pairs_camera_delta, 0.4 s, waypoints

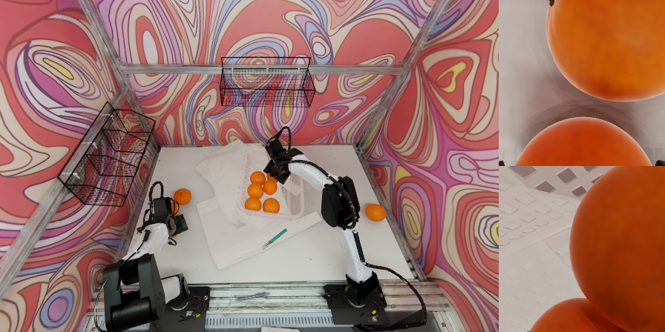R 118 44 1014, -8 28 96, 83 55 -9, 58. L -326 261 884, -24 31 92, 88 -32 34, 84. Camera 881, 0 -63 -77

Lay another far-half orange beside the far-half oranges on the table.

R: position x=+14 y=-15 z=-39 rotation rx=+0.0 ry=-0.5 rz=-0.7 grip=-7 | L: position x=+4 y=+4 z=-16 rotation rx=-3.3 ry=+0.7 rz=-0.6 grip=+1
